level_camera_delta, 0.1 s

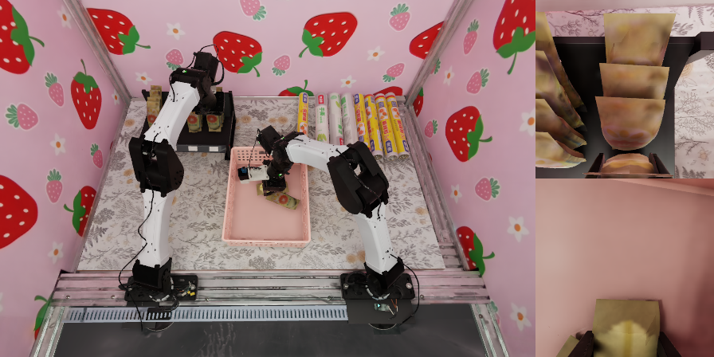R -14 873 486, -33 94 -5, -12 1 99, 44. L -194 733 710, -1 89 45, 100 2 -3, 32. Camera 889, -1 86 51, 100 1 0

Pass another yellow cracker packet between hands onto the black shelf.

R495501499500501500494 L502500499500501499498
